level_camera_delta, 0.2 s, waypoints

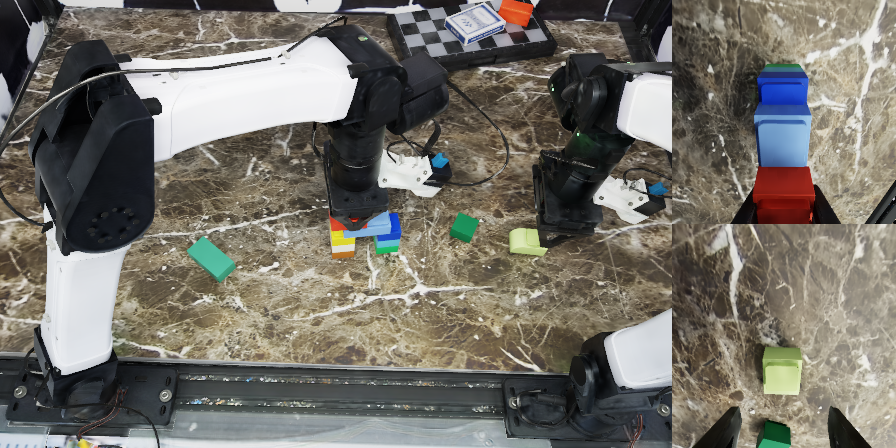R 287 622 377, -1 100 -1, -12 -1 -99, 56. L 21 590 373, -1 100 0, 12 0 -99, 31. Camera 689, 0 86 52, 100 0 0

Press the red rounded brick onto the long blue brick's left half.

R500500500500500500501 L492525495495500508469
